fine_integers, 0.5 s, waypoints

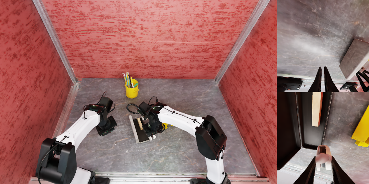R 255 -13 66, -3 4 -100, 47 -88 -5, 33. L 255 215 98, 8 -15 -99, 51 -85 17, 5. Camera -103 68 888, 63 -1 -78, 1 -100 1
25533,-1259,6592,-29998,-7530,246,3261,25488,21529,9849,28682,7917,524,468

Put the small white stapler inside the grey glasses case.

26783,1816,6838,-30591,-5107,311,2872,25472,21537,9823,28688,7919,513,348
